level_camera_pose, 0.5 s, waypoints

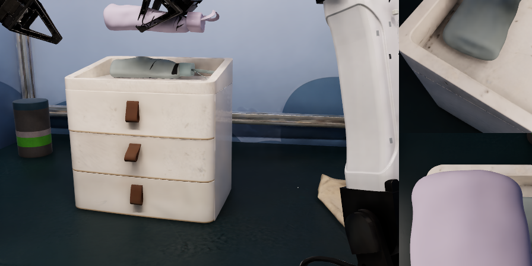R -84 -13 708, -70 69 19, 20 -7 98, 47. L -266 9 771, 74 65 19, 26 -1 -97, 67. Camera 314, 0 24 97, 100 0 0
R479497427430569519520493598047 L434502443574565519526499403067

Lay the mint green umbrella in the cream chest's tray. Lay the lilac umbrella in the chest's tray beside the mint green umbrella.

R478514426432572512519501598018
